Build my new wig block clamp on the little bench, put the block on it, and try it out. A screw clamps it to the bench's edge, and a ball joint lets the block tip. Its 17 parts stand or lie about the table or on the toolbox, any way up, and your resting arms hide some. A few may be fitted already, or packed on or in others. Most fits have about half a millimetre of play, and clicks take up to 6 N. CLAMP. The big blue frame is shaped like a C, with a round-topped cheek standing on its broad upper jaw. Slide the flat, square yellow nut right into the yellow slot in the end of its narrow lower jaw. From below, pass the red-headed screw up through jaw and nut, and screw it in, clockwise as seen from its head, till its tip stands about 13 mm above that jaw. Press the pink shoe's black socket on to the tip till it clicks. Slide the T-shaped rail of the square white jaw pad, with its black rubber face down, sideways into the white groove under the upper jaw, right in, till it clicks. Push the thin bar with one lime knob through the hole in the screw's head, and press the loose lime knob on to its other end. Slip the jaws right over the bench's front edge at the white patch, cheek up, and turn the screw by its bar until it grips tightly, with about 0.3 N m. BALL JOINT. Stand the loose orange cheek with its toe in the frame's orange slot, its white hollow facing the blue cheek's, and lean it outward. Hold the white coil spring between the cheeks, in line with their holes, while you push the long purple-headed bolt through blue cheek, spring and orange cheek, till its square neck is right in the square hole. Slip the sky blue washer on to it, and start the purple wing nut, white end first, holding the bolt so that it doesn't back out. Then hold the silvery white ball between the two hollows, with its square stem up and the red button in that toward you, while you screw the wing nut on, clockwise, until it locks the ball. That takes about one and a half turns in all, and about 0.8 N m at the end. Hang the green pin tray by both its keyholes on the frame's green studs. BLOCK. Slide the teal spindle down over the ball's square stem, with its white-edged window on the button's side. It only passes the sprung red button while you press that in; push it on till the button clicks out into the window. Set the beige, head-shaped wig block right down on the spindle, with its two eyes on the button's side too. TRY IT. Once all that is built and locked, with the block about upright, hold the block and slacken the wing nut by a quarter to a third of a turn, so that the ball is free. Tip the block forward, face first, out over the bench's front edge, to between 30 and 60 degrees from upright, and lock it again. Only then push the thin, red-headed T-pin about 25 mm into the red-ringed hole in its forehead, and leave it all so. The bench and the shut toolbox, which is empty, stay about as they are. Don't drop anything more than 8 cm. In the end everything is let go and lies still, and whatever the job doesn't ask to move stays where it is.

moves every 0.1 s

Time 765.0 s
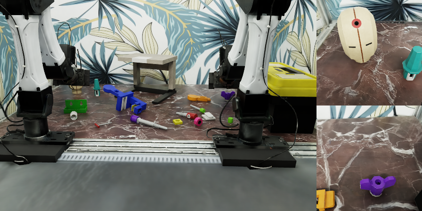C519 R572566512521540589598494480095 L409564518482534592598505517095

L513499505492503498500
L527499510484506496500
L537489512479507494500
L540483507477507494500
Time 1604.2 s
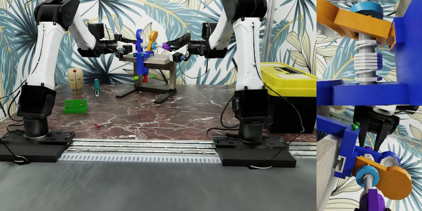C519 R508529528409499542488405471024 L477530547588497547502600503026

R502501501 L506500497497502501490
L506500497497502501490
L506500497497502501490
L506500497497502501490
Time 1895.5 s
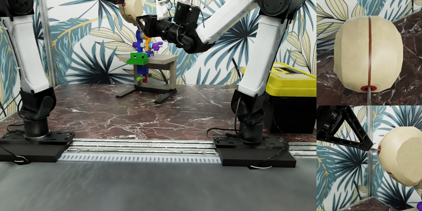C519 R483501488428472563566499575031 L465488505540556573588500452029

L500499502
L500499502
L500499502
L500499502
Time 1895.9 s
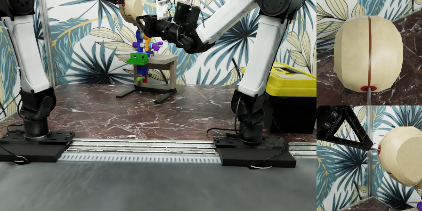C519 R483501488428472563566499575031 L465488505540556572588500452029

L500499502
L500499502
L500499502
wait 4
L502498503
L504497504502500499500
L505497506
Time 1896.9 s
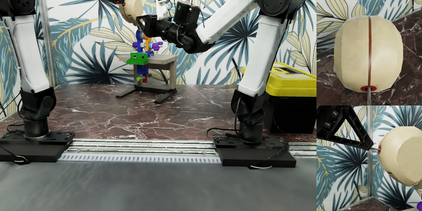C519 R483501488428472563566499575031 L465487505540557572588500452029

L505496508503500498500
L506496509503500498500
L506497510504500498500
L506497510503500498500
L506497510503500498500
L506497509503500498500
L507497509503500498500
L507497509503500498500
L506497509504500498500
L506497509503500498500
L506497509503500498500
L506497510503500498500
L506497510503500498500
L506497509503500498500
L507497509503500498500
L507497509503500498500
L506497509503500498500
L506497509503500498500
L505499507503500499490
L503500504502500499490
L502501502501500500490
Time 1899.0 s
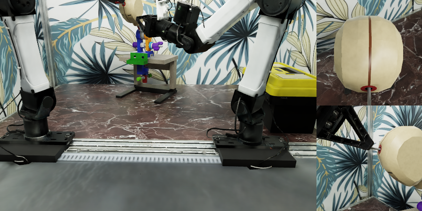C519 R483501488428472563566499575031 L465487505540556572588500452029

L501502500
L500502498
L499503497
L499502497500500500522
L499502497500500500522
L499503496499500501515
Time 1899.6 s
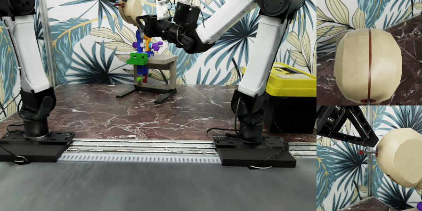C519 R483501488428472563566499575031 L466486506541553574588499452049

L497507493497500502500
L496509492496501503500
L496509491496501503500
L496509491496501503500
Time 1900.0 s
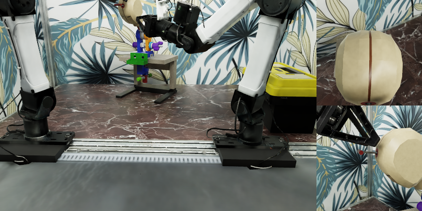C519 R483501488428472563566499575031 L466486506540554574588500453050

L496508491497501503500
L493506487497501503500
L490502483496500503500
L486491476
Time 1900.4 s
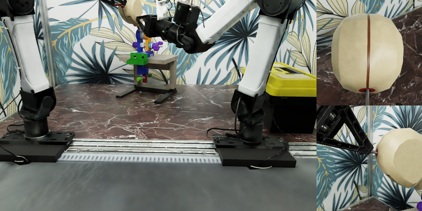C519 R483501488428472563566499575031 L465489504539558572588500452050

L483480471
L480467467503500498500
L478460464505500497500
L482470473504499497500
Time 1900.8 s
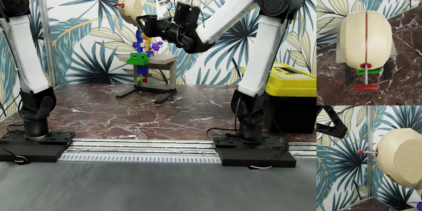C519 R483501488428472563566499575031 L460481494540557572587500451050

L489483484
L495497495
hold
hold
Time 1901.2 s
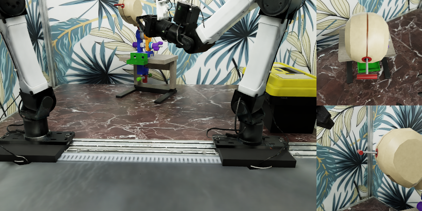C519 R483501488428472563566499575031 L458478491540556573588500452050

L500499501
L500498502
L500498502
L500498501
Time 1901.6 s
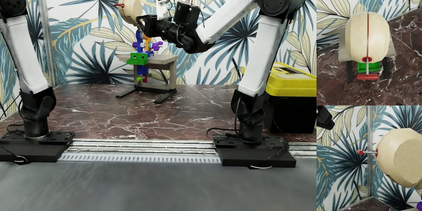C519 R483501488428472563566499575031 L458479491540556572588500452050

L500498500
L500498500
L500498500
hold
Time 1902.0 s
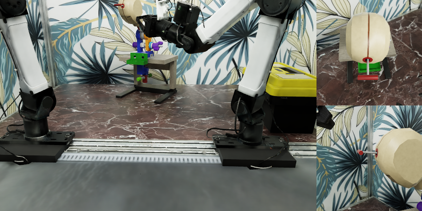C519 R483501488428472563566499575031 L458478491539556573588500452050

hold
hold
hold
hold
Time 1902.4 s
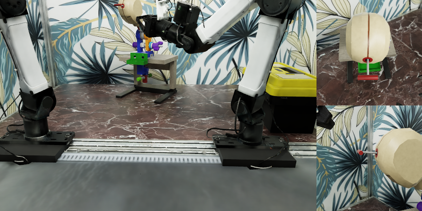C519 R483501488428472563566499575031 L458478491539556573588500452050

hold
hold
hold
hold
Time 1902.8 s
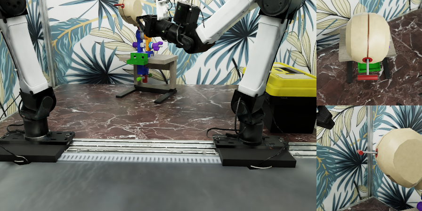C519 R483501488428472563566499575031 L458478491540556573588500452050

done
